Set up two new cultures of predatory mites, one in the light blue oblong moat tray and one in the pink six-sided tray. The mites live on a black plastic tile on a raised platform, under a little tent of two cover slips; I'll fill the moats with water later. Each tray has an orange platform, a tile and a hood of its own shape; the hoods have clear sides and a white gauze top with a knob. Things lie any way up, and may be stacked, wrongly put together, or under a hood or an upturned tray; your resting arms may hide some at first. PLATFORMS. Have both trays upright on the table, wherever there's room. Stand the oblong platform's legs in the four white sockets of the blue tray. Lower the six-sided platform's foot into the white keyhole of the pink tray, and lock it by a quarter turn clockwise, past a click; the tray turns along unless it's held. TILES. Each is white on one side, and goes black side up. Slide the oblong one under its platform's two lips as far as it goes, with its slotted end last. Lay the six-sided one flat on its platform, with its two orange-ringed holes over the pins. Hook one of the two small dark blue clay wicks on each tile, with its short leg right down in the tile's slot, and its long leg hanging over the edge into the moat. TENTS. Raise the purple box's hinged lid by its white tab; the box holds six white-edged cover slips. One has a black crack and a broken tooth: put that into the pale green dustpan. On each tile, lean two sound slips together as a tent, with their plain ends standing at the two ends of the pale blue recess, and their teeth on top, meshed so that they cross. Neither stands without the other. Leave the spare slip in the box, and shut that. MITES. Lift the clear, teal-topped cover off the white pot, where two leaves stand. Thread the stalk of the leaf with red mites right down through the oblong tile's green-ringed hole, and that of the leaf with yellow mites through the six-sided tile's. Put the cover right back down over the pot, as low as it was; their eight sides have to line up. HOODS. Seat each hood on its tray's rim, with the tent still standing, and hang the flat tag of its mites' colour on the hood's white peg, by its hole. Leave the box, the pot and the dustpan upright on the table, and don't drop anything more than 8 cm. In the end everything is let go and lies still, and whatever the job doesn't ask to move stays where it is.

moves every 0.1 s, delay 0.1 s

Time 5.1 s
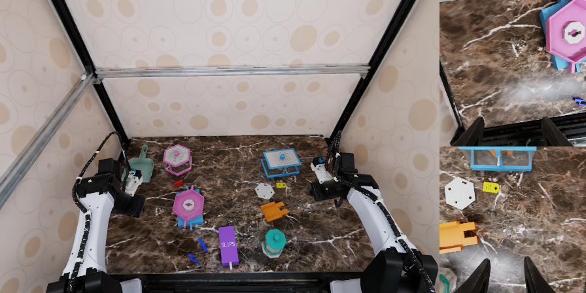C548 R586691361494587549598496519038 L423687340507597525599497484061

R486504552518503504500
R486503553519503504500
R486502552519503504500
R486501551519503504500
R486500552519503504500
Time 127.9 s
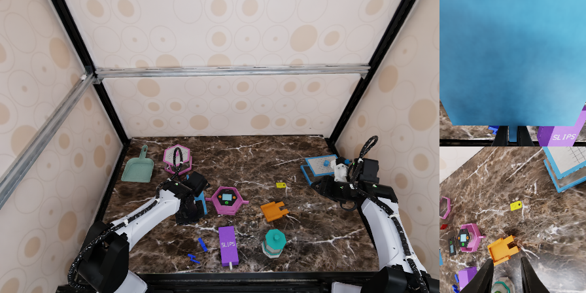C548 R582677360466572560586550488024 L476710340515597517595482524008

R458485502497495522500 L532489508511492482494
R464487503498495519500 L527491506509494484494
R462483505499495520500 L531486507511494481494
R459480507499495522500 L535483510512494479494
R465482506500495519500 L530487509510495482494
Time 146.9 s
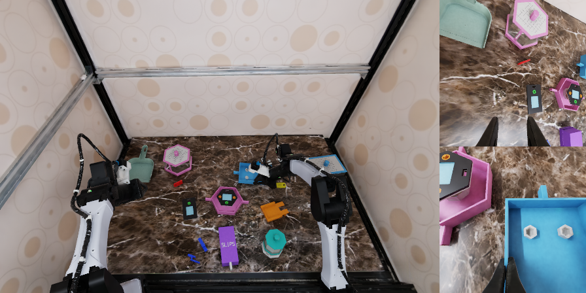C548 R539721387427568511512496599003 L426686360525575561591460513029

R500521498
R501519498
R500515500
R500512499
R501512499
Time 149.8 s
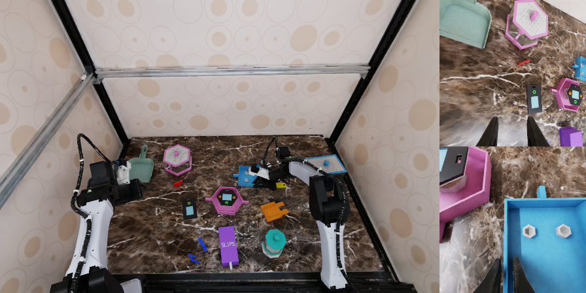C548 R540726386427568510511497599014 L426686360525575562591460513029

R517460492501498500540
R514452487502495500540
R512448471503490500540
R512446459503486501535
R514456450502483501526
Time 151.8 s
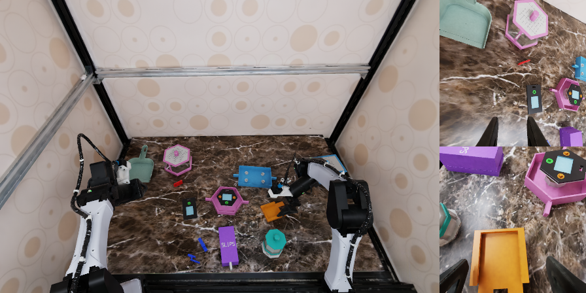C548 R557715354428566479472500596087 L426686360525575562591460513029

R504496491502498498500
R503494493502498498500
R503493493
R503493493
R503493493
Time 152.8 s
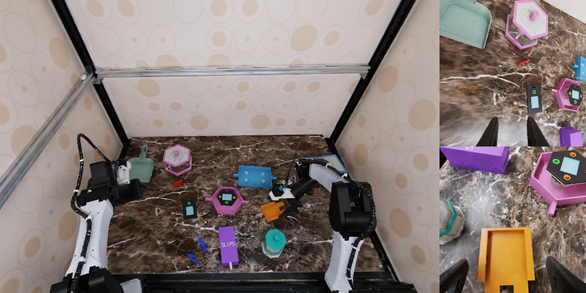C548 R558714352430568479469497595087 L426686360525575562591460513029

R500500498
hold
hold
hold
hold
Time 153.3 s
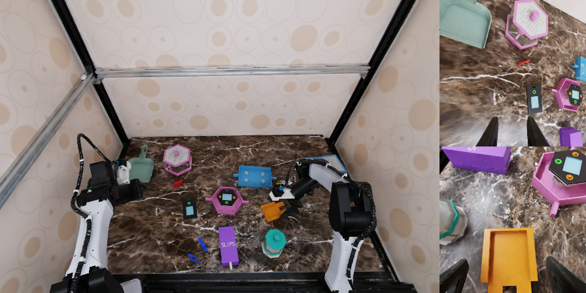C548 R558714351430568478469498595087 L426686360525575562591460513029

hold
R497506500
R494511498
R493511499
R493512502
R491511504
R490513503
R491511503
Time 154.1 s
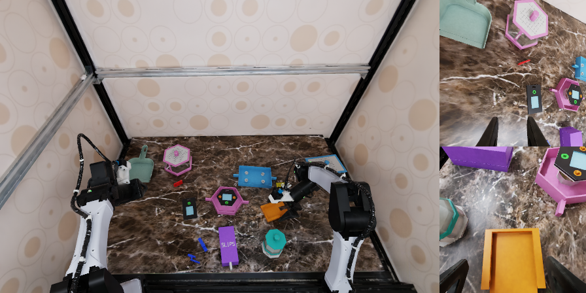C548 R557717350430568478469499595087 L426686360525575562591460513029

R492510504
R492511503
R491513502
R491513502
R492510503
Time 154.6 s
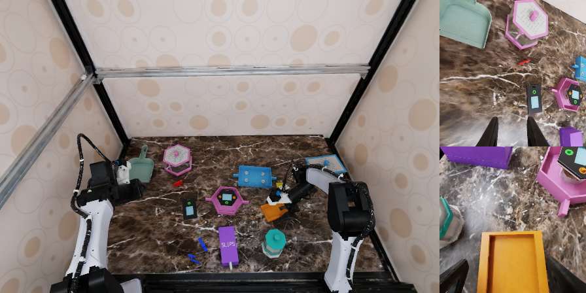C548 R556720349431569478469498595087 L426686360525575562591460513029

R493508504
R494507503
R494507502
R494507502
R494507502
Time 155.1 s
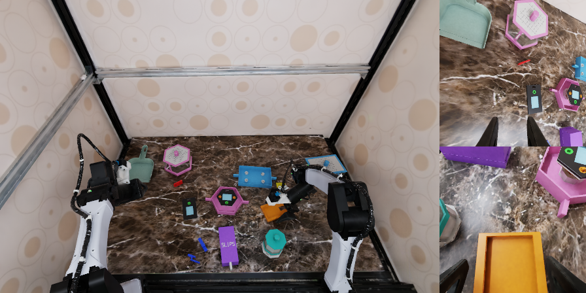C548 R555720350431569479469497595087 L426686360525575562591460513029

R495506501
R497504501
R498501501
hold
hold
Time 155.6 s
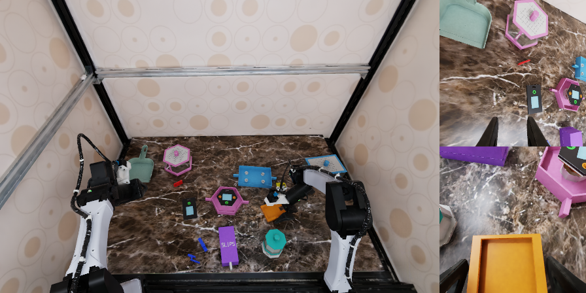C548 R554722350431569479470498595087 L426686360525575562591460513029

hold
hold
hold
hold
R500500499500500500460
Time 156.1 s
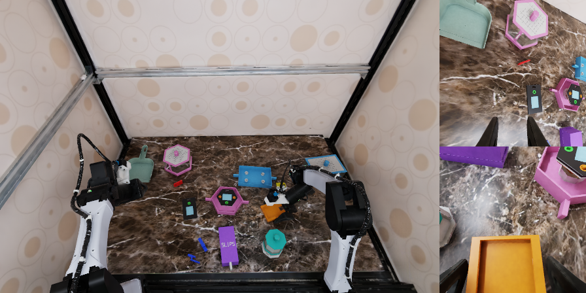C548 R554722350430568479470498595087 L426686360525575562591460513029

R500500499500500500460
R500500500500500500460
R500499500500500500460
R500499500500500500460
hold
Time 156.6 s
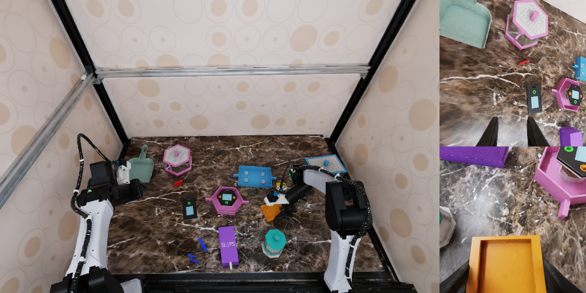C548 R554722350430568479470498595070 L426686360525575562591460513029

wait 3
R500496502501500500490
R500492504502500500490
R500486504
R500481504
R500472501501500500490
R500464498
R499465502501501500490
R497469506
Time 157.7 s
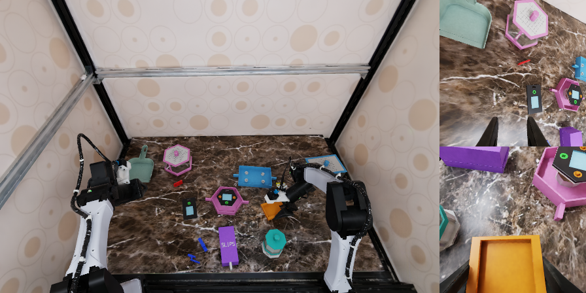C548 R554718351430568478470499595070 L426686360525575562591460513029

R493472518501505500490
R489473527501507501490
R486473535500510501490
R484477538499511501490
R484481537497512500490
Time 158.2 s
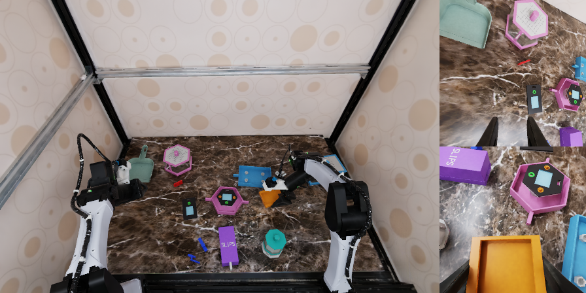C548 R550708362429569487477495597070 L426686360525575562591460513029

R488487525496509500490
R488487527497510501490
R487487530497511501490
R485485540499512501490
R487487531500509501490
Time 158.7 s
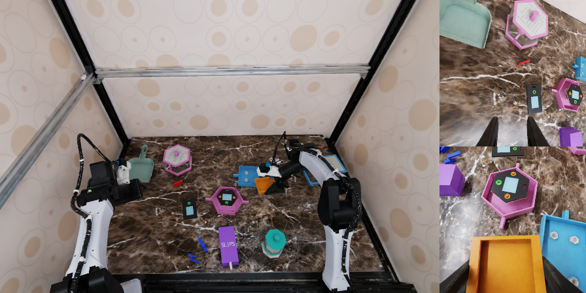C548 R545704375428569494489497599070 L426686360525575562591460513029

R487490531500510501490
R487493534499511501490
R487493536500510501490
R489496531501508501490
R491498524501507501490
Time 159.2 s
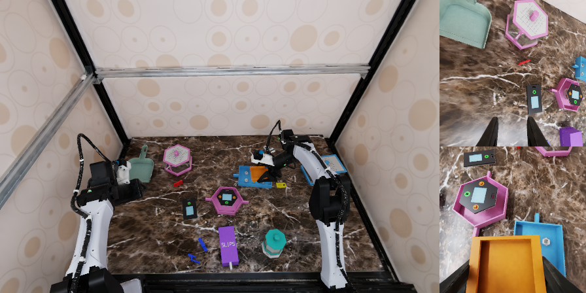C548 R541703386427569501499498600070 L426686360525575562591460513029

R491504526501507501490
R490508529502508500490
R492508527503507500490
R493510523504505500490
R496508521506504500490
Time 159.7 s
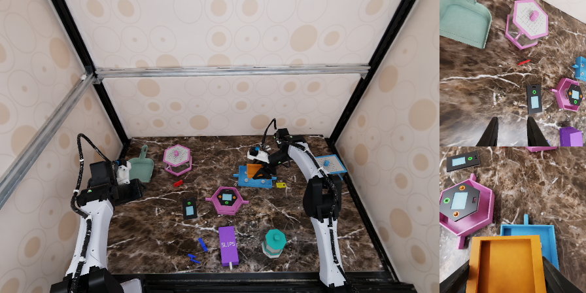C548 R537707392427568503507503600070 L426686360525575562591460513029

R497506521507503500490
R498506519507503499490
R498507517506503499490
R498508516505502499490
R498509514505502499490
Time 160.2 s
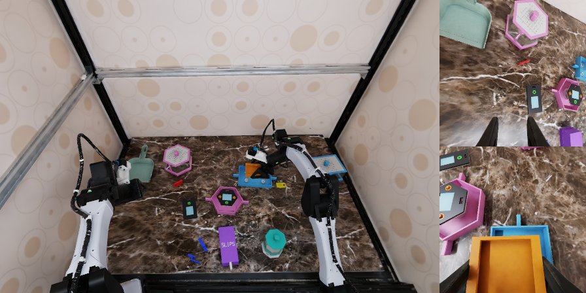C548 R536710395427568506510502599070 L426686360525575562591460513029

R498509514505502499490
R498506514506502499490
R499502513506501499490
R500502512505501498490
R500501511505501498490
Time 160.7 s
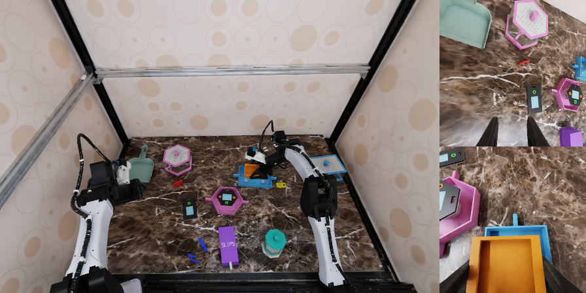C548 R536713397427568507511502599070 L426686360525575562591460513029

R500499511505501498490
R500496511506501499490
R501496511506501499490
R501496510506501499490
R501496508505501499490
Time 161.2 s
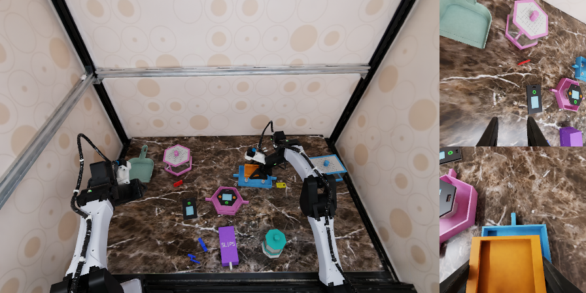C548 R535714398427568508511501599070 L426686360525575562591460513029

R500496505503500499490
R500496503
R500497501
R500502497
R500505495
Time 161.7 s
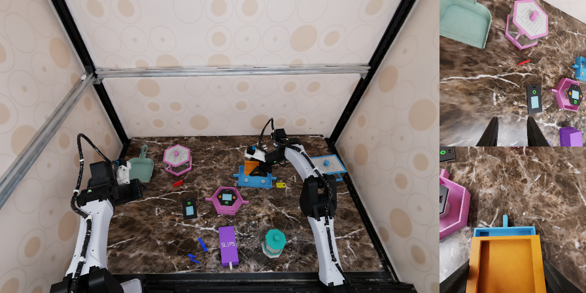C548 R536713400428568512512496599070 L426686360525575562591460513029

R500505495
R500505496
R501504496
R501503498
R500503499
R500502500
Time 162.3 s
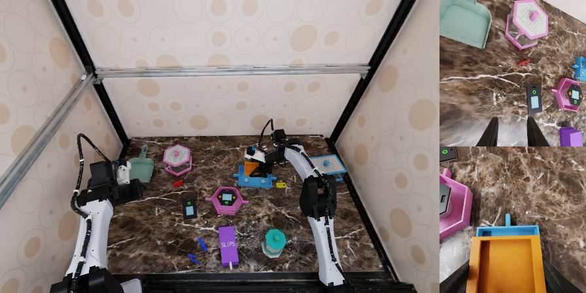C548 R536713399428569510512498599070 L426686360525575562591460513029

hold
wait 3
R500503501
R500506501
R501509501
R501510502
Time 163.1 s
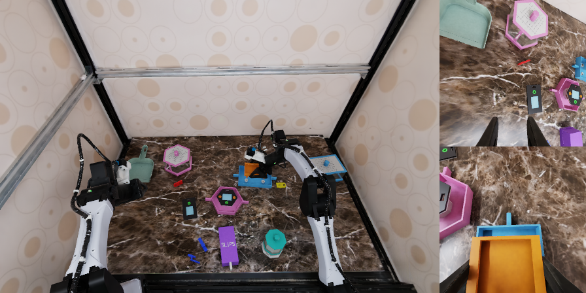C548 R536715399428569509512499599070 L426686360525575562591460513029

R501510503
R500509504
R501508504
R501505504
R501503504
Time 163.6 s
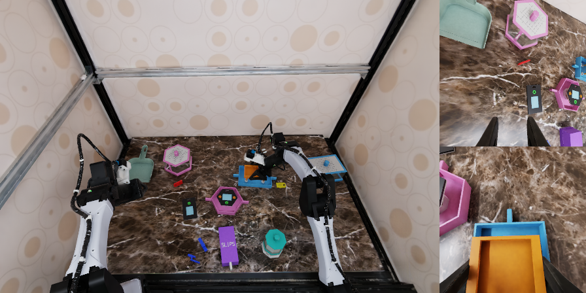C548 R536718399428569509512499599070 L426686360525575562591460513029

R501502504
R501501503
R501501503
R501500503
R501500503
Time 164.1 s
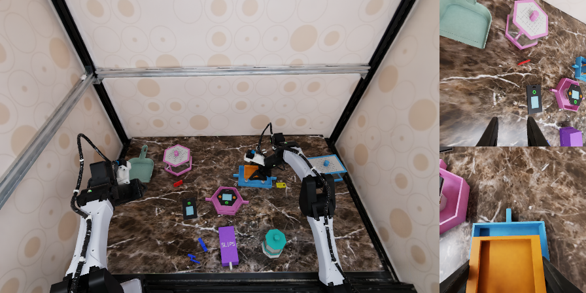C548 R536719399428569509511499599070 L426686360525575562591460513029

R501500502
hold
hold
hold
hold
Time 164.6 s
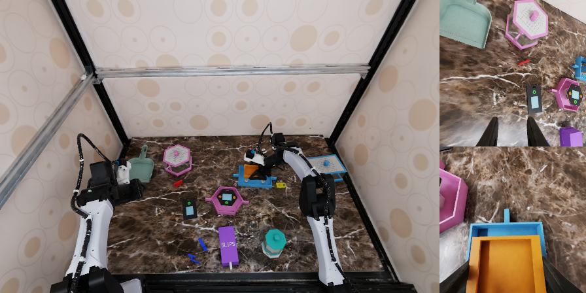C548 R536719400428569510511498599070 L426686360525575562591460513029

R500502499
R500505499
R500507498
R500506499499500500490
R500504501
R499502502502500501490
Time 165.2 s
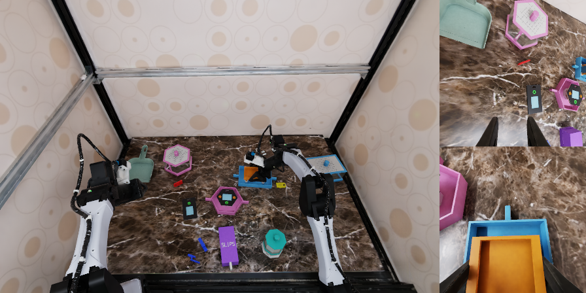C548 R536721399428569509511499599070 L426686360525575562591460513029

R499502502
R499502501
hold
R501502500
R501502500
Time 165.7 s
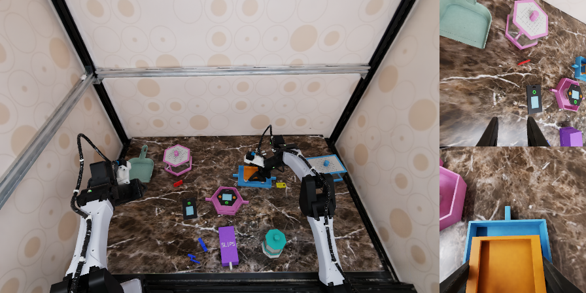C548 R535721399427567510511498599070 L426686360525575562591460513029

R501502500
R501502500
R502502500
R502502501
R501502500
R501502500
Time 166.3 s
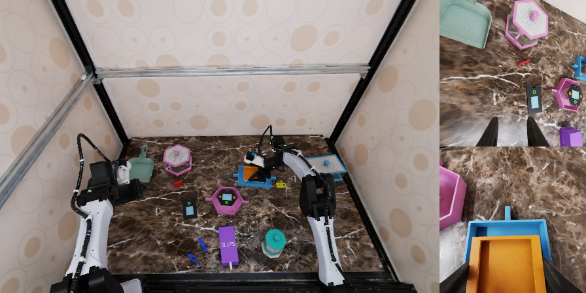C548 R535721399427567510511497599070 L426686360525575562591460513029

R501502500
R502502500
R502502500499500498514
R501502500499500498512
R501502500499500498510
hold
R498494500
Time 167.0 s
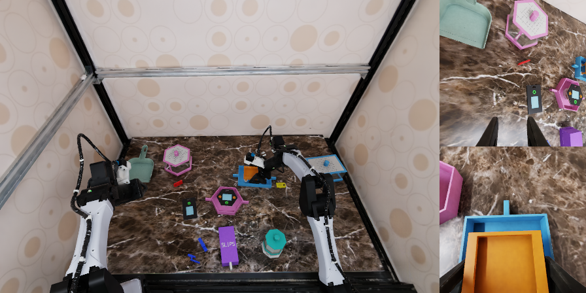C548 R536724399429570510512498599080 L426686360525575562591460513029

R498492501
R498493501
R498496500
R498499499
R498499499
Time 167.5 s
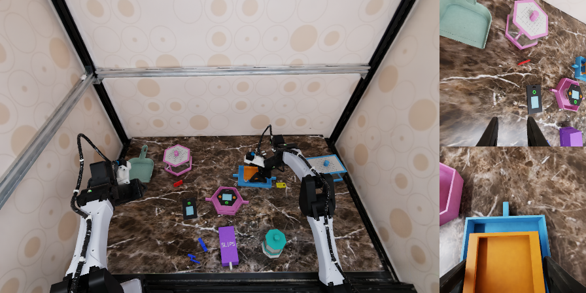C548 R536722400429570510512498599080 L426686360525575562591460513029

R498499499
R498499499
hold
hold
hold
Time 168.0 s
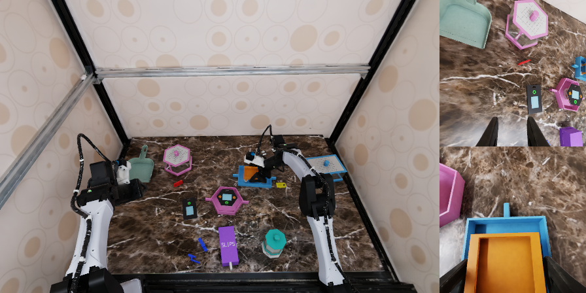C548 R536722399428569510511498599080 L426686360525575562591460513029

hold
hold
R501497502501500501500 L511510498501500503540
R501494503502500501500 L522519496501499506540
R501494503 L522521495501499506530
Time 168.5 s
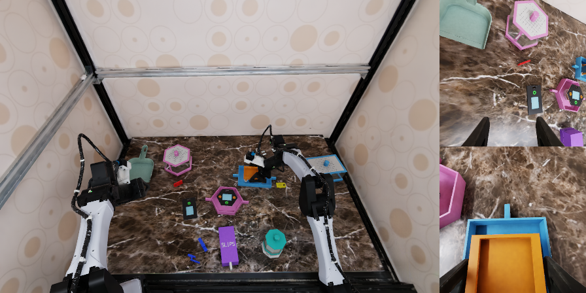C548 R536722399428568509511498599080 L428687360524575562591461512059

R502491503 L521522496502497508510
R504489502 L518522499504494509505
R505487502 L520525498504494510500
R510480501 L521526498505493510500
R514473500501501500500 L518524500506491511500
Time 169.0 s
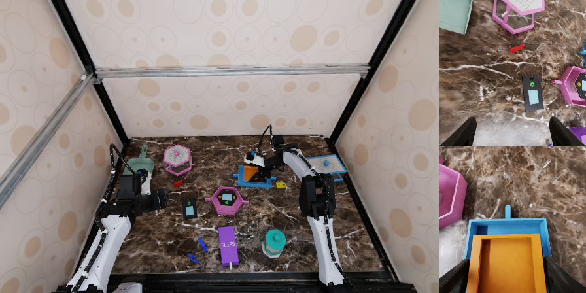C548 R536721399427568509510498599080 L441698356520577561595469509078

R516469499 L516523501506491510500
R518469493501503499500 L516523501507491510500
R519468489503504498500 L516523502507490510500
R519466487504505497500 L517523501507490510500
R516465493507505497500 L517525501506490510500
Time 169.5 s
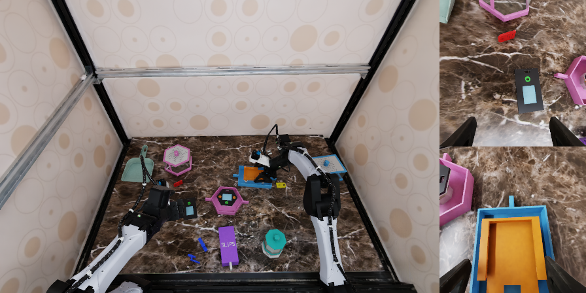C548 R542718396428569508513502599080 L453708353511576564598480508078

R515469499508505497500 L517527500507489511500
R515477500507505496500 L516526500507490510500
R517480498506507495500 L516526499507490510500
R519480496506508495500 L516525500507489510500
R518478498507508495500 L511520500507490509500
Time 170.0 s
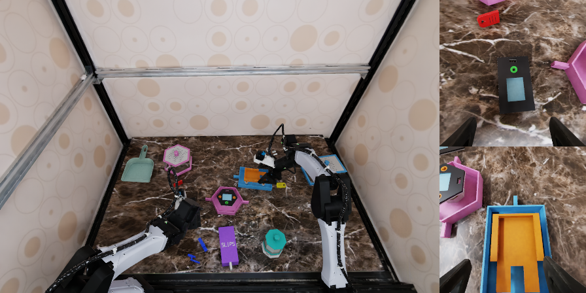C548 R546713391429570512516500599080 L466721351499574567599492510078

R520474499508508495500 L501511501506491506500
R522474498509509494500 L493499504507492503500
R523476495508509494500 L490495505506493503500
R524476495507510494500 L490497502504495504500
R522476497508509494500 L490499501503496504500
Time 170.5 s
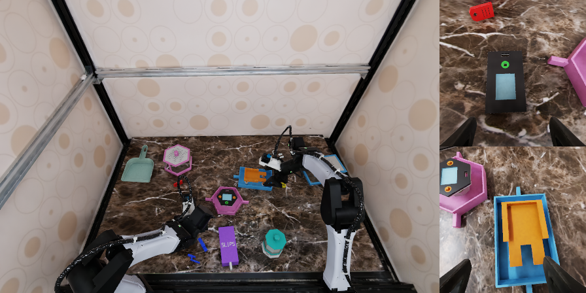C548 R550710387432571519522495597080 L469723351495572570599494514078

R522478497507509494500 L491500501502496504500
R522478496507509494500 L492500500501497503500
R523478495507510494500 L494502499500498503500
R525478493507511494500 L496503498
R526477493507511494500 L497503498
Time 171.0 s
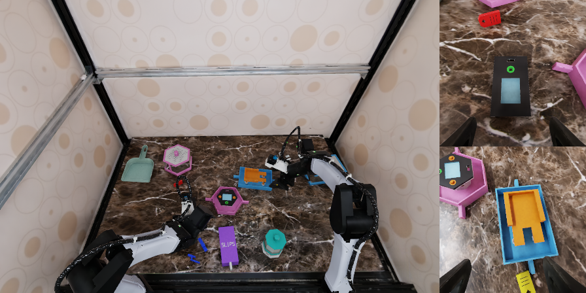C548 R556706382436573526529491595080 L467722351491569572598495517078

R526477494507511494500 L498504497
R525478494507510494500 L499503497
R523481494507510493500 L499503497
R522482494507509494500 L499503498
R523482494507510494500 L500502498
